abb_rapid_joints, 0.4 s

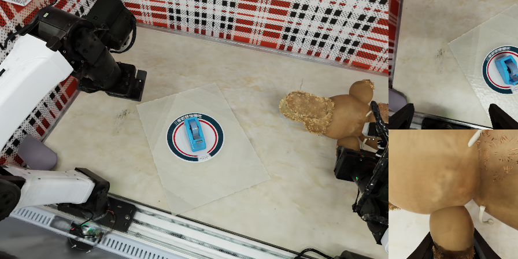R joints 1 50 17 2 -5 -3, 297 -287 114, 85 8 -52, 9 -100 -1, 42. L joints -13 64 75 -80 -12 -17, 224 289 238, 38 13 -92, 14 -99 -8, 92. Camera -125 -3 708, 52 16 -84, 29 -96 0
T_ROB_R: MoveAbsJ [1.1,50.0,16.9,2.2,-4.5,-2.7], vmax, fine, tool0;
T_ROB_R: g_MoveTo 42.0;
T_ROB_L: MoveAbsJ [-12.5,64.5,75.0,-79.8,-11.7,-17.4], vmax, fine, tool0;
T_ROB_L: g_MoveTo 91.7;

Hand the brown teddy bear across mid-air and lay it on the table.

T_ROB_R: MoveAbsJ [-4.8,71.8,5.6,36.2,-10.7,-6.7], vmax, fine, tool0;
T_ROB_R: g_MoveTo 0.0;
T_ROB_L: MoveAbsJ [15.8,59.2,63.8,-72.0,-11.2,-21.3], vmax, fine, tool0;
T_ROB_L: g_MoveTo 92.6;
